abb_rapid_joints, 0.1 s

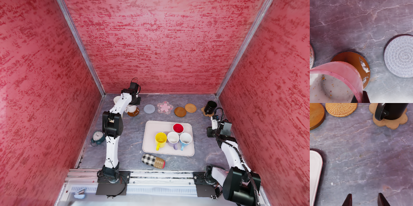R joints -15 61 32 -19 -11 -11, 294 -356 111, 70 -1 -72, 0 -100 0, 32. L joints -11 127 118 -56 -5 -6, 521 210 128, 42 0 -91, -8 -100 -3, 7. Camera -149 37 928, 64 1 -76, 1 -100 0
T_ROB_R: MoveAbsJ [-15.1,60.5,32.4,-18.7,-11.0,-11.1], vmax, fine, tool0;
T_ROB_R: g_MoveTo 32.0;
T_ROB_L: MoveAbsJ [-11.4,127.1,118.0,-56.1,-4.8,-5.9], vmax, fine, tool0;
T_ROB_L: g_MoveTo 7.4;

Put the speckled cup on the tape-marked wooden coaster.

T_ROB_R: g_MoveTo 31.5;
T_ROB_L: MoveAbsJ [-10.8,129.1,116.5,-53.7,-2.0,-4.8], vmax, fine, tool0;
T_ROB_L: g_MoveTo 0.0;
